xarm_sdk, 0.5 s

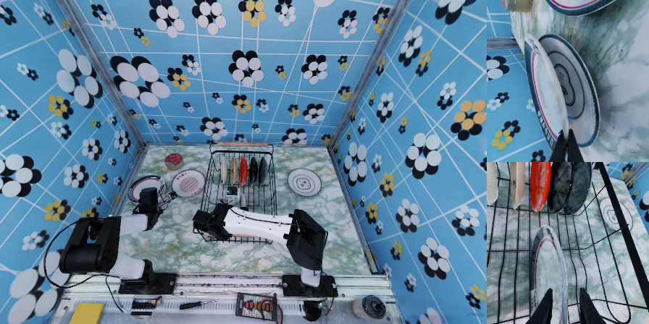R 234 -51 170, 70 -35 -63, -16 -93 34, 26. L 331 385 54, 66 43 -61, -52 -33 -79, 4. Camera -121 -51 901, 63 0 -77, 1 -100 1
right.set_servo_cartesian([233.6, -50.8, 169.7, 151.6, -44.6, 11.1])
right.set_gripper_position(234)
left.set_servo_cartesian([331.2, 384.5, 54.4, -127.9, 0.3, -56.9])
left.set_gripper_position(36)

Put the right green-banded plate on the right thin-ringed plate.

right.set_servo_cartesian([244.0, -54.5, 165.8, 154.7, -45.7, 9.6])
right.set_gripper_position(10)
left.set_servo_cartesian([330.8, 385.4, 37.9, -127.1, 0.0, -57.4])
left.set_gripper_position(135)
